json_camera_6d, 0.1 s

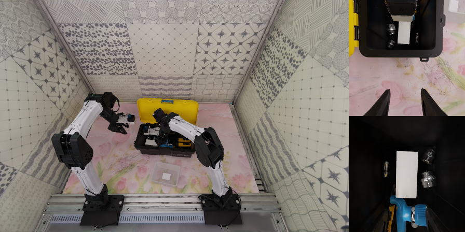R -96 149 890, -35 56 75, 11 -77 63, 53. L -283 78 822, 41 62 67, -9 76 -64, 44. Camera 882, 0 -64 -77
{"right": {"position": [-0.096, 0.149, 0.890], "rotation": [-0.930, -0.305, -0.205, 0.112, -0.767, 0.631], "gripper": 0.053}, "left": {"position": [-0.283, 0.078, 0.822], "rotation": [0.909, -0.202, -0.363, -0.087, 0.761, -0.643], "gripper": 0.044}}

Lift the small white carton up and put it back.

{"right": {"position": [-0.117, 0.148, 0.897], "rotation": [-0.901, -0.355, -0.248, 0.131, -0.770, 0.625], "gripper": 0.054}, "left": {"position": [-0.283, 0.078, 0.822], "rotation": [0.909, -0.203, -0.363, -0.087, 0.761, -0.643], "gripper": 0.045}}
